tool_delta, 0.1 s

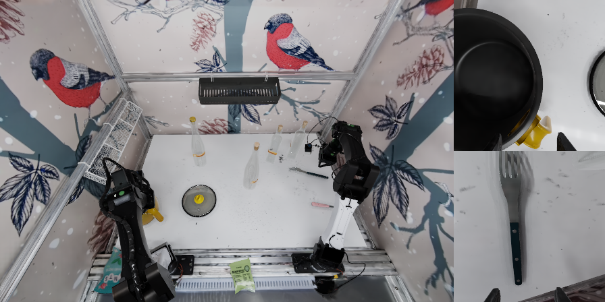R 487 768 567, -8 99 9, 31 -6 95, 44. L -329 710 322, -12 92 38, 97 3 23, 46. Camera 879, 0 77 64, 100 0 0

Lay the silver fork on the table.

R495489513508496498499 L507507496495503502499
